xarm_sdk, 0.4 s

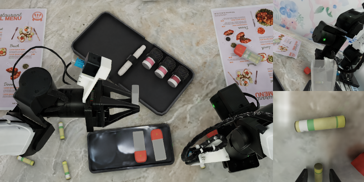R 166 -222 18, 0 0 -100, 98 21 0, 29. L 235 1 178, -1 -100 -1, -90 1 44, 25. Camera 3 -4 850, 36 0 -93, 0 -100 0
right.set_servo_cartesian([166.1, -221.6, 18.2, 180.0, -0.2, 101.8])
right.set_gripper_position(265)
left.set_servo_cartesian([235.3, 0.6, 177.9, 91.0, -63.8, -1.6])
left.set_gripper_position(232)

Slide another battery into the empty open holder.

right.set_servo_cartesian([165.8, -220.9, 15.1, 180.5, 0.0, 101.8])
right.set_gripper_position(255)
left.set_servo_cartesian([235.3, 0.6, 177.8, 91.0, -63.8, -1.5])
left.set_gripper_position(0)
